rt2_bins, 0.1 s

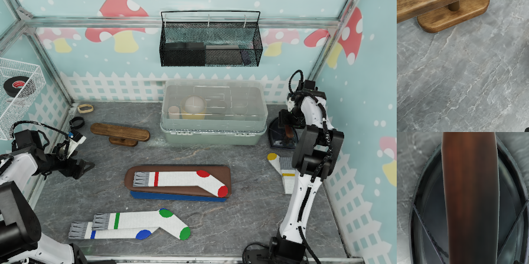R 498 -469 85, 28 -4 -96, -14 -99 0, 61. L 358 349 116, 51 -41 -76, -62 -79 1, 90. Camera -114 -30 871, 61 -6 -79, -7 -100 2

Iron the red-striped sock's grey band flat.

0 127 128 127 129 129 128 92 128 128 128 128 128 128 14
